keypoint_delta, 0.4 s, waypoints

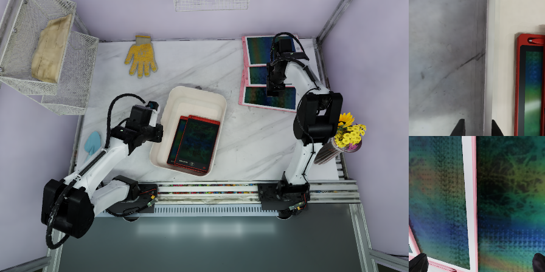R 282 847 506, 2 97 23, -3 23 -97, 94. L -202 844 292, 20 89 40, 97 -12 -22, 20. Camera 911, -1 95 30, 100 1 0

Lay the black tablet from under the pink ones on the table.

R445446440465500501527501499 L499459487508498497509500498
